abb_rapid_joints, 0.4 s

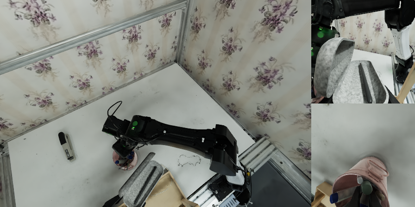R joints 41 123 108 -56 -12 22, 356 40 119, 12 37 -92, 36 -88 -30, 14. L joints -32 43 11 33 40 -3, 170 69 223, 31 -95 1, -95 -31 4, 65. Camera 151 1 757, 44 -28 -86, -54 -84 0
T_ROB_R: MoveAbsJ [41.4,123.2,108.3,-56.1,-12.3,22.2], vmax, fine, tool0;
T_ROB_R: g_MoveTo 14.0;
T_ROB_L: MoveAbsJ [-32.0,43.5,10.8,33.2,39.7,-3.4], vmax, fine, tool0;
T_ROB_L: g_MoveTo 64.9;

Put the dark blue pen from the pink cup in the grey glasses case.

T_ROB_R: MoveAbsJ [41.3,123.3,107.7,-55.9,-12.8,22.2], vmax, fine, tool0;
T_ROB_R: g_MoveTo 13.4;
T_ROB_L: g_MoveTo 24.7;
